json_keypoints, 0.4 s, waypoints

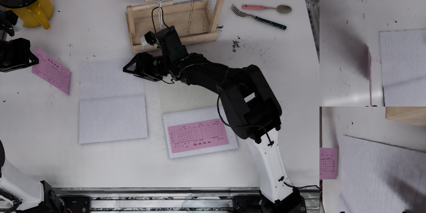R 426 94 33, 12 84 -53, 14 -54 -83, 49. L 390 353 167, 31 -31 -90, 2 -94 34, 0. Camera -4 -1 852, 35 1 -94, 0 -100 -1
{"right": {"points": [411.9, -6.7, 96.5, 421.1, 112.9, 61.7, 430.6, 75.7, 4.6]}, "left": {"points": [352.5, 390.9, 275.0, 389.8, 343.7, 170.7, 389.3, 362.6, 163.9]}}

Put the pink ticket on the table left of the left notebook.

{"right": {"points": [403.7, -12.1, 78.0, 413.0, 104.8, 34.7, 418.3, 62.8, -21.0]}, "left": {"points": [411.5, 425.0, 242.4, 451.4, 426.5, 128.7, 451.2, 446.4, 130.7]}}
